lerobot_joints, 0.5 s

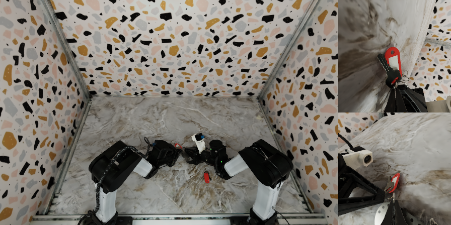R joints 28 111 31 54 -24 12, 334 -42 32, 52 75 -40, 67 -65 -36, 2. L joints -40 110 38 43 10 -94, 330 -4 31, 55 -68 -48, 43 -26 86, 2. Camera -115 75 875, 64 -2 -77, -1 -100 2
{"right_j1.pos": 28.4, "right_j2.pos": 110.9, "right_j3.pos": 30.7, "right_j4.pos": 54.3, "right_j5.pos": -24.4, "right_j6.pos": 12.3, "right_grip.pos": 2, "left_j1.pos": -40.1, "left_j2.pos": 110.0, "left_j3.pos": 37.6, "left_j4.pos": 43.1, "left_j5.pos": 10.0, "left_j6.pos": -94.3, "left_grip.pos": 2}

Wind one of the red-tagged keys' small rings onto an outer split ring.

{"right_j1.pos": 28.3, "right_j2.pos": 113.1, "right_j3.pos": 30.7, "right_j4.pos": 56.9, "right_j5.pos": -24.7, "right_j6.pos": 13.6, "right_grip.pos": 0, "left_j1.pos": -40.3, "left_j2.pos": 110.2, "left_j3.pos": 36.3, "left_j4.pos": 44.9, "left_j5.pos": 10.0, "left_j6.pos": -94.4, "left_grip.pos": 0}
